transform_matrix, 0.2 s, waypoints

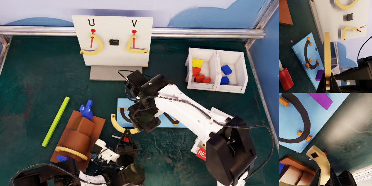R 279 -31 87, -14 20 -97, -80 -60 -1, 14. L 258 10 84, 99 -5 -14, 13 -21 97, 8. Camera -2 -3 859, 48 -4 -88, -2 -100 3
right matrix: 0.587 -0.798 -0.136 0.279 -0.772 -0.603 0.203 -0.031 -0.245 -0.014 -0.970 0.087; gripper: 0.014
left matrix: 0.075 0.130 0.989 0.258 0.976 -0.213 -0.046 0.010 0.204 0.968 -0.143 0.084; gripper: 0.008

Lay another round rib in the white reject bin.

right matrix: 0.586 -0.798 -0.138 0.279 -0.772 -0.602 0.203 -0.031 -0.245 -0.012 -0.970 0.087; gripper: 0.000
left matrix: 0.074 0.130 0.989 0.258 0.976 -0.213 -0.045 0.010 0.205 0.968 -0.142 0.084; gripper: 0.000
